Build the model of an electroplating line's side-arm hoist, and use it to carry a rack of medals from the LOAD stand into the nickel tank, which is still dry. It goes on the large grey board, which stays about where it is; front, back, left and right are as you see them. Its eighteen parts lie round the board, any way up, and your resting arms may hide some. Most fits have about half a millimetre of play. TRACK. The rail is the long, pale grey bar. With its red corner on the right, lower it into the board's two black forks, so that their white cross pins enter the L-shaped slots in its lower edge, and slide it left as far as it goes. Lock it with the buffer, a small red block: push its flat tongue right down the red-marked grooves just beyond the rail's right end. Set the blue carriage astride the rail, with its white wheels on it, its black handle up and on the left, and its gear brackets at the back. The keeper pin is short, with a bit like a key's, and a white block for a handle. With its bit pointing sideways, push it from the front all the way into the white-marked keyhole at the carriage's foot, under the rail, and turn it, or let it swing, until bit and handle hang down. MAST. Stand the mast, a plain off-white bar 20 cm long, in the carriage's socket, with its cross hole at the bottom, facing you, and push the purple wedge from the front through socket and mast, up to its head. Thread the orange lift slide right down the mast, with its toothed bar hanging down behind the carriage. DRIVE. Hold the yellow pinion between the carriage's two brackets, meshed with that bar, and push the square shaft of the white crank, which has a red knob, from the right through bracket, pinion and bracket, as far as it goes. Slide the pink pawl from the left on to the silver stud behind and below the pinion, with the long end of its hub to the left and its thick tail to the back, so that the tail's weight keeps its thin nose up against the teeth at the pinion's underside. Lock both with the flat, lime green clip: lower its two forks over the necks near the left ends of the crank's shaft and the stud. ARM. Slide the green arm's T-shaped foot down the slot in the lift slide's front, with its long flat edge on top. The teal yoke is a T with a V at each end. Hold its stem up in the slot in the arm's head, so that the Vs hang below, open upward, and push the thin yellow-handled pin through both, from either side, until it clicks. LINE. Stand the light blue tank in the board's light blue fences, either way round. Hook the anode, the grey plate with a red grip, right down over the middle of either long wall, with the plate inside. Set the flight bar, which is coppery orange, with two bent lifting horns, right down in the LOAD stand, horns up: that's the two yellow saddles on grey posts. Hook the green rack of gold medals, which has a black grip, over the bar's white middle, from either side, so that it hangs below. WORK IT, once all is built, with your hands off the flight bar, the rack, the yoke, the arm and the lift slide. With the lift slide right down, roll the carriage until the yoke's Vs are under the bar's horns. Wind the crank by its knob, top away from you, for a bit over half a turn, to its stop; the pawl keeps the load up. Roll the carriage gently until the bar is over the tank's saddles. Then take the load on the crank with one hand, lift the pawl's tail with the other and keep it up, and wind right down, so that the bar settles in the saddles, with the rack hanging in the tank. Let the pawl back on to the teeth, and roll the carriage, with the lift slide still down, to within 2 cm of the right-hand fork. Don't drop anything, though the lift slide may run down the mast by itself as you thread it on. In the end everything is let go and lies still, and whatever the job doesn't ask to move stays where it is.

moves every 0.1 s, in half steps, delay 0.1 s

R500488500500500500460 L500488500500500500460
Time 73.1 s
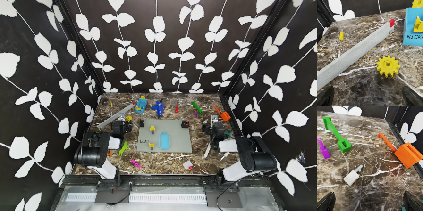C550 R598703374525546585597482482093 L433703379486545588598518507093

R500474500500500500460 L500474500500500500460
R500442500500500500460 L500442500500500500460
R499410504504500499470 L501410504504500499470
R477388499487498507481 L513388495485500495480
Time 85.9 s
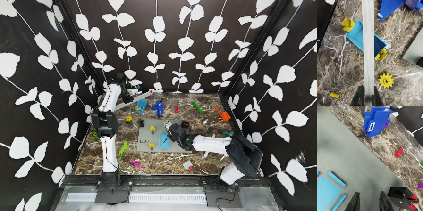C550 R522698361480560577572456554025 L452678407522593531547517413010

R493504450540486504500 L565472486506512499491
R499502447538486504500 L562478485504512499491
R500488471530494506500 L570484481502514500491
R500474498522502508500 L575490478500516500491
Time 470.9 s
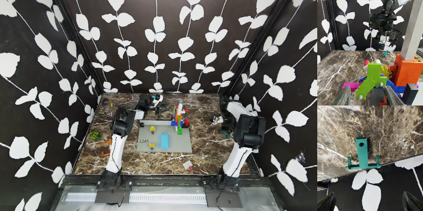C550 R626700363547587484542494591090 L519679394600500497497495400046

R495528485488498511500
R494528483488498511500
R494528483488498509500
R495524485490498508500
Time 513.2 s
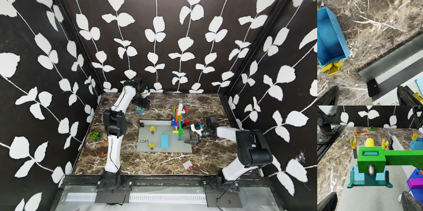C550 R540690345403526502501498600087 L473686400523596513586486451079

L448534554512464516500
L450534554512464516500
L464528543509472512500
L474538532506478511500
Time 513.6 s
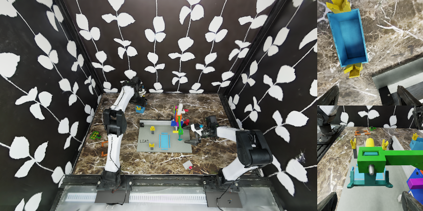C550 R540690345403526502501498600087 L466689406514597520593494464079

L481540527504482507500
L483538526506484507500
L484538522503486505500
L483540518503486505500
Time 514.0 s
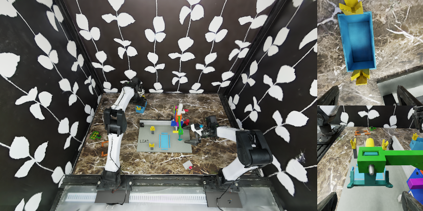C550 R540690345403526502501498600087 L464692409511597523595496469079

L485538517501488506500
L487536515501488506500
L487532517503488505500
L487530517503488505500
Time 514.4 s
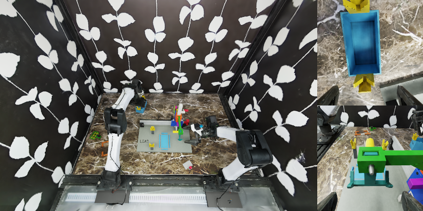C550 R540690345403526502501498600087 L462696411509597523596498472079

L488526513503490503500
L490522508501492504500
L491522506501492504500
L493520506501494504500
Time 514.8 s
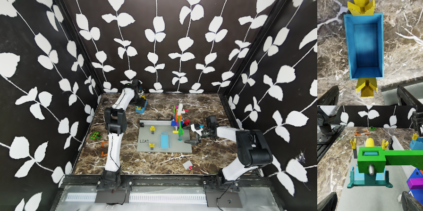C550 R540690345403526502501498600087 L462697412508597524596498473079

L493520506501494504500
L495518503500494502500
L495514503500494502500
L497508503
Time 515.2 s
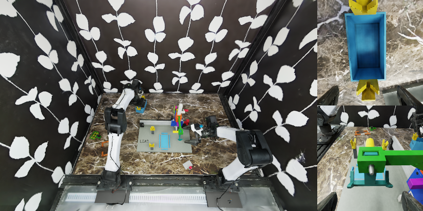C550 R540690345403526502501498600087 L461699412507597524597499474079

L499504504
hold
hold
hold
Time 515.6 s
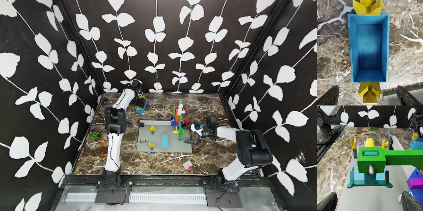C550 R540690345403526502501498600087 L461699413506596526597500476079

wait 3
L500508500
L503518503
L503526505
L504530509
L504528509
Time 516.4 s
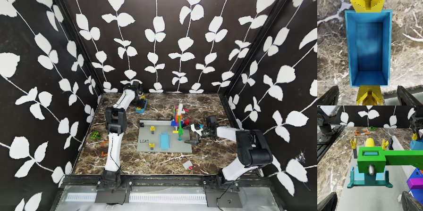C550 R540690345403526502501498600087 L461702413506597524597500476079

L505524513
L505520513
L505520513
L506522511
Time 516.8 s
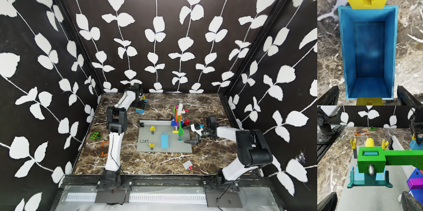C550 R540690345403526502501498600087 L461707414506597524597500476079

L506522511
L506514509
L506512509
L506510507
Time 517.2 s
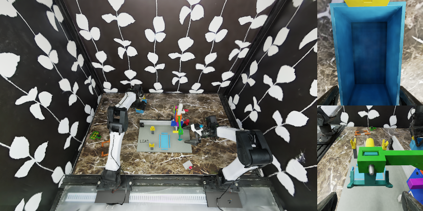C550 R540690345403526502501498600087 L461711415506597524597500476079

L506508507
L505512505
L506514507
L506512507
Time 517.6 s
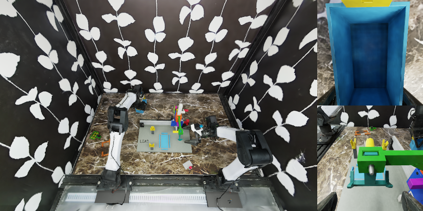C550 R540690345403526502501498600087 L461713415506597524597500476079

L505506505
L505500503
L505496503
L505496503
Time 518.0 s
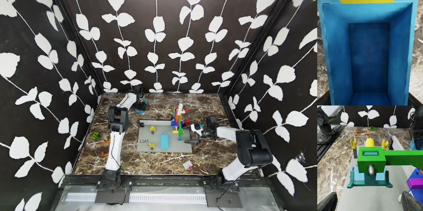C550 R540690345403526502501498600087 L462714416506597524597500476079

L505494503
L504494501
L502496502
L502494502
L500496502
L500496502
L500496502
L500496502
L500496502
L500496502
L500496502
L500496502
L500496502500500500460
L500496502500500500460
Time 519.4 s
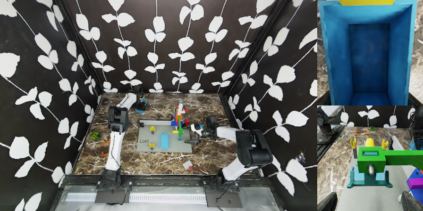C550 R540690345403526502501498600087 L462714416506597524597500476070

L502496502500500500460
L500496502500500500460
L500496502500500500460
L501496504
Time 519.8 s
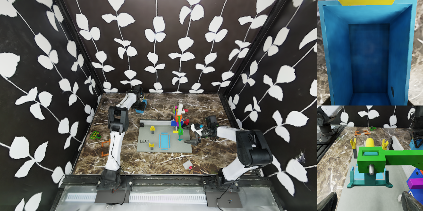C550 R540690345403526502501498600087 L462714416506597524597500476062

L501498504
L501498504
hold
hold
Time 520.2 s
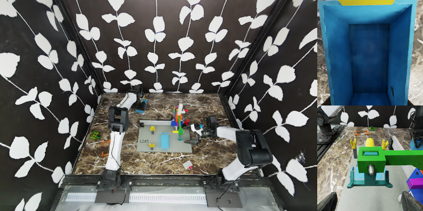C550 R540690345403526502501498600087 L462714416506597524597500476062

R509494502499502496500 L500484502
R518488506497504495500 L500472502
R527470513493510485500 L505444505506500499490
R531456512491512479500 L510424506508498498490
R534436505488518472500 L523400509516496497490
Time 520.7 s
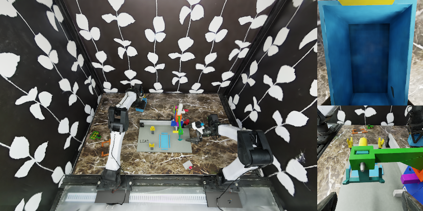C550 R543688348405530505505499600087 L462710417506597525597500477062

R535424499483524467500 L534378513523494495490
R536420486478530464500 L546362513529494494490
R539422479472536463500 L550340512535494490490
R530456479474528475500 L533360511533494491490
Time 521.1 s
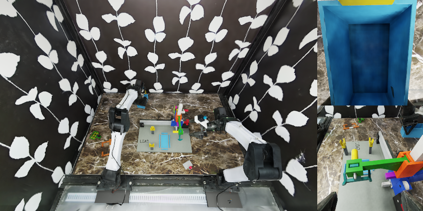C550 R548674350411544515516498599087 L467700419507595531598500479062

R533460472473532477500 L529352510537492490490
R536458468473538477500 L531350510536492488490
R542434458478546476500 L537342510540490485490
R546416455485550477500 L543330509546490484490
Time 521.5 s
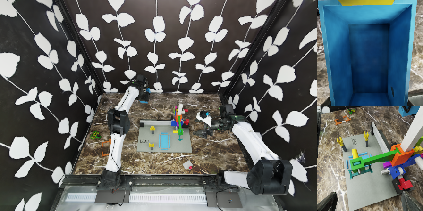C550 R553666347421556523531505595087 L472685420510590543598498482062

R533446464486538485500 L534358505538494486490
R535460462483540487500 L533350503541494483490
R538466457483544487500 L531344503543492482490
R545448443489552488500 L535332499545492480490
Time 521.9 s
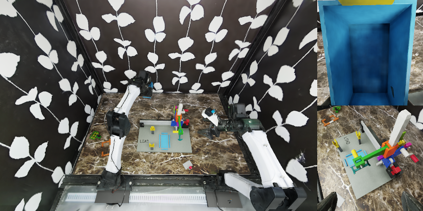C550 R558655341432564536549504587087 L479670419513584553598495483062

R533452456496540491500 L523354501539492483490
R537454451496542493500 L528342496543494481490
R527480472491530496500 L525344491542494479490
R517492484491520498500 L526340486544492476490
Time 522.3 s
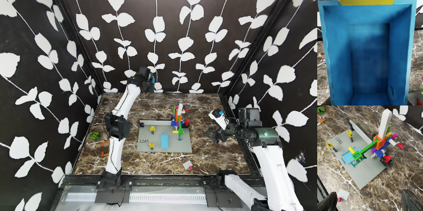C550 R564646334444567549566500575087 L483657418516577562599491486062

R507500494496512499500 L523342485544492476490
R503500497500506500500 L522344481542492477490
L520352477540492477490
L518366478536492478490
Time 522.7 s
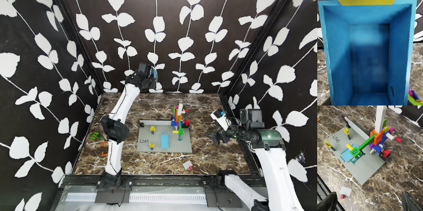C550 R565646332448569550571503571087 L487642415521567571598484487062

L516362472538492475490
L515354466539490473490
L512356463537490474490
L514364450534482470490
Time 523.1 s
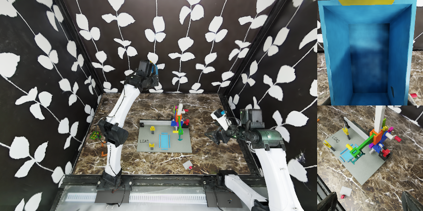C550 R565646332448569550571503570087 L491631411523559577597477488062

R499500504 L513380438530476467490
R499500504 L509400447525478472490
L497448458514474481490
L486492472506468489490
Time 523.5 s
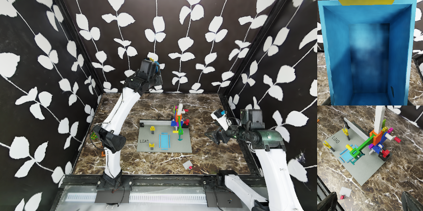C550 R565645332448569551571502570087 L495621402524552582595468493062

L481518479499468496490
L476534485498468502490
L476536483497472507490
L474538483497474507490
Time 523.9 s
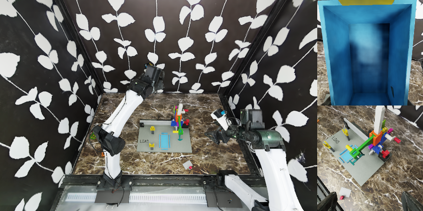C550 R565645333448568551571502570087 L494629399512558580595470508062

L470536482498476511490
L467540480497476513490
L467538479497478515490
L465538473498480517490
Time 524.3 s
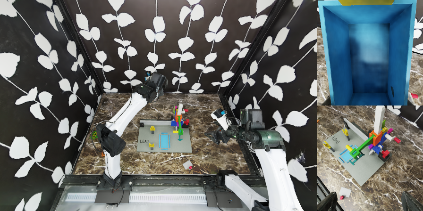C550 R565645333448568551571502570087 L492642396500566575596479519062

L465544471496480521490
L465542469496482521490
L464538465495484524490
L463544461495484524490
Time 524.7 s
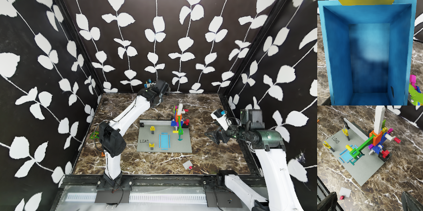C550 R565645333448568551571502570087 L490654392488571569596491526062

L463542461495484524490
L467546452491488526490
L472542445491490526490
L474540444491492526490
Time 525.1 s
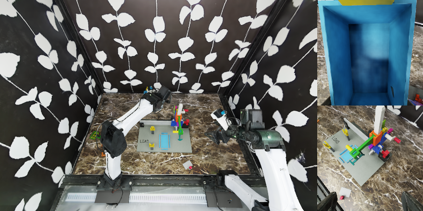C550 R565645333448568551571502570087 L488664386478575562595503530062

L482540436489496523490
L487536431488500521490
L490530433488502519490
L503518428486506511490
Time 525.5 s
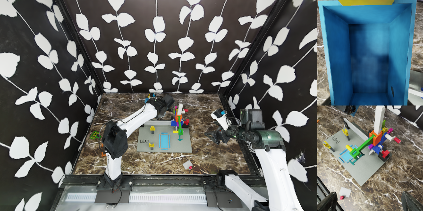C550 R565645333448568551571502570087 L489673377472579555595514528062

L515506425484508503490
L521502426483510498490
L528496420482512492490
L531490418479514488490
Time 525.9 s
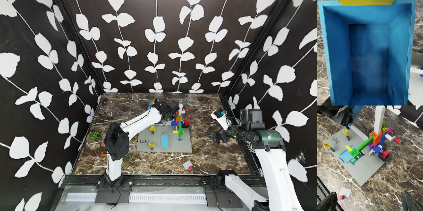C550 R565645333448568551571502570087 L495677367475583549596517520062

L528484422481514486490
L530482420478514484490
L531480418478514484490
L529478424481512486490
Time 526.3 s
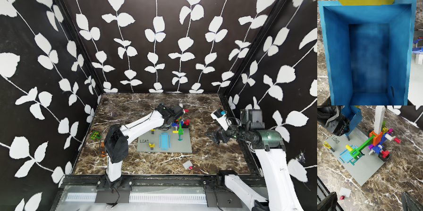C550 R565645333448568551571502570087 L502678356485590541599512511062

L528478422480514484490
L526480423480514484490
L519488428483512485490
L515498435485510487490
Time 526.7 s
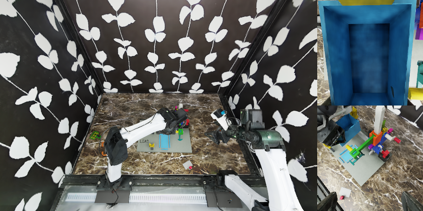C550 R565645333448568551571502570087 L510678346495595531600505502062

L502518453488506492490
L491534469493502497490
L490540484
L492538491
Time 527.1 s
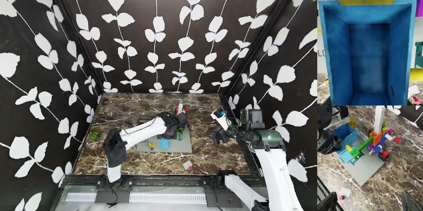C550 R565645333448568551571502570087 L511682339498597524600502499062

L495532495
L495528497503500495490
L495524497503500495490
L495522497503500495490
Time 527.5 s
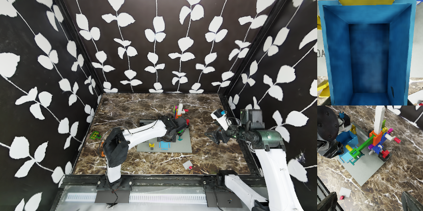C550 R565645333448568551571502570087 L511690338498597524600502499062

L493520497
L491520498
L491518498
L491518496
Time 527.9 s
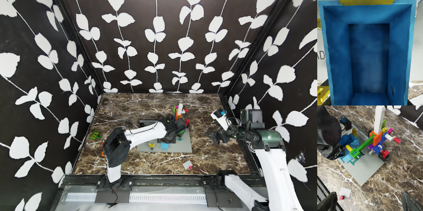C550 R565645333448568551571502570087 L512694338500597524600501499062

L491520496
L489522496
L489522496
L489524494
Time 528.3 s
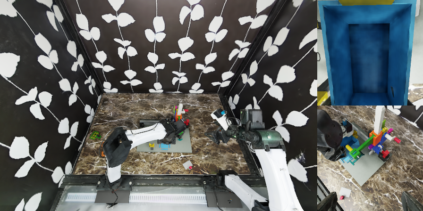C550 R565645333448568551571502570087 L512697339501597525600500499062

L489528494
L487532495
L487534495
L487534495
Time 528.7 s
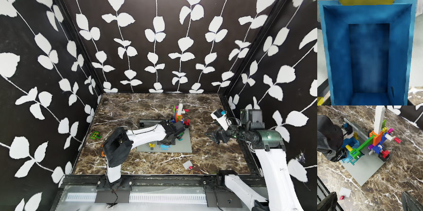C550 R565645333448568551571502570087 L512700339501597525600499499062

L487532495
L487530495
L487530495
L487530495
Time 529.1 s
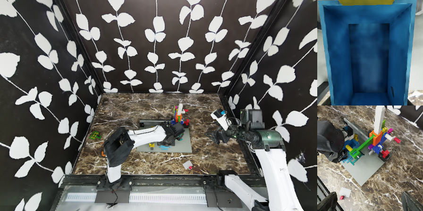C550 R565645333448568551571502570087 L512703339502597525600498499062

L484532493
L484528493
L484520493
L484514493
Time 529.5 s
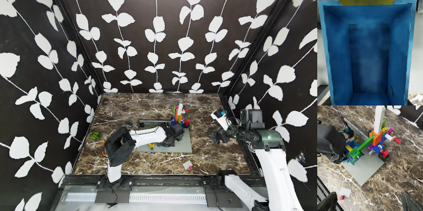C550 R565645333448568551571502570087 L512705339502597525600498499062

L484514493
L482514492
L482514492
L484510493
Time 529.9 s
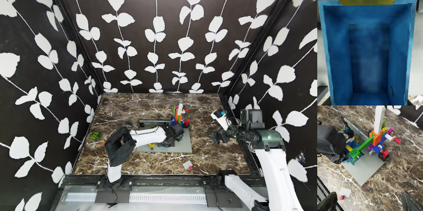C550 R565645333448568551571502570087 L512706338502597525600499499062

L491502498
L496498501
L496498501
L496498501
L496498501
L496498501
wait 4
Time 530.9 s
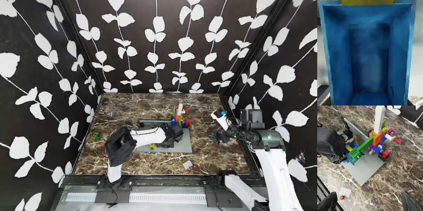C550 R565645333448568551571502570087 L510708338500597525600500499062

hold
L500500500
L502504500
L502506500
L504506499
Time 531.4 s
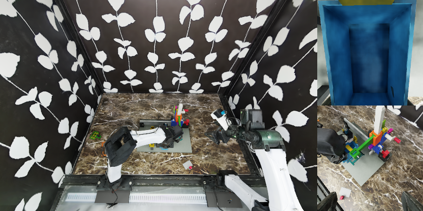C550 R565645333448568551571502570087 L510708338499597525600501499062

L504506501
L504504501
L506502501
L506502501
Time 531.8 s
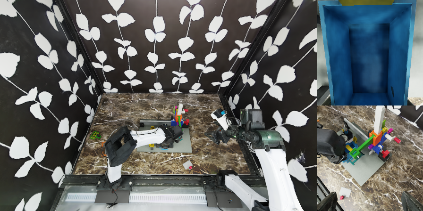C550 R565645333448568551571502570087 L509709337499597525600501499062

L506502501
L504502501
L504502499
hold
hold
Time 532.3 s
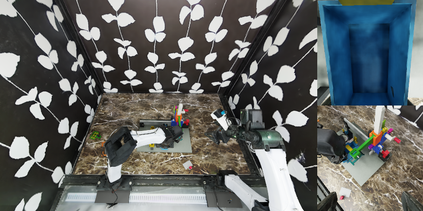C550 R565645333448568551571502570087 L510709338500597525600500499062

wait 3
L500504500
L500508500
L500510500
L500512500
L500512500
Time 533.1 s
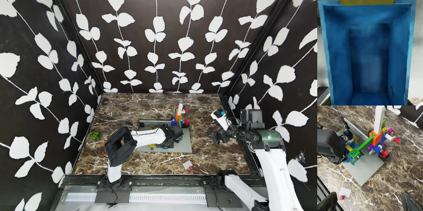C550 R565645333448568551571502570087 L510709337500597525600500499062

L500514500
L500514500
L500514500
L500514498
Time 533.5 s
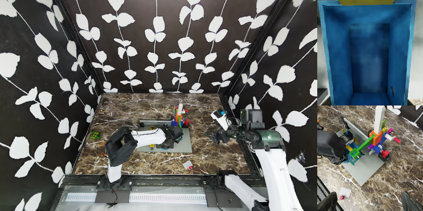C550 R565645332448568551571502570087 L510710337500597525600500499062

L497516495497502503490
L495514495
L495512495
L495512495
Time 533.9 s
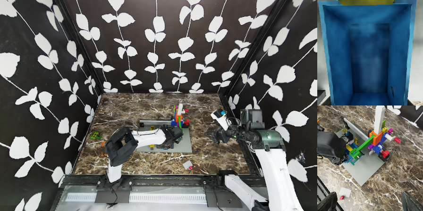C550 R565645332448568551571502570087 L511711337501597526600500498062

L495510495
L495510495
L495510495
L495508495
L495506495
L497506497
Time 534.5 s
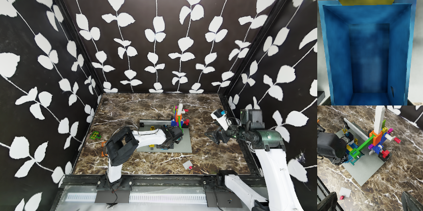C550 R565645332448568551571502570087 L510711337501597525600500498062

L497504497
L497504497
L499504496
L499504496
L499504496
L497504497
L499504496
L499504496
L499504496
L500500500500500500490
L501496504
L501496504500498500524
L500496502500498500524
L502496502500500500521
L505488505
